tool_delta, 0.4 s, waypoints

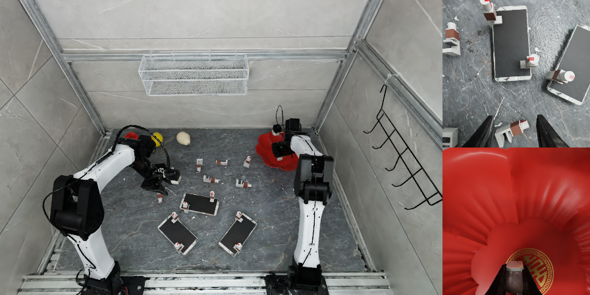R 274 853 692, -12 88 45, 96 -1 26, 17. L -215 769 443, 47 88 -12, -25 0 -97, 43. Camera 879, 0 76 65, 100 0 0

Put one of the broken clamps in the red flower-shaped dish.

R500497501501500500483 L500500500500500500501
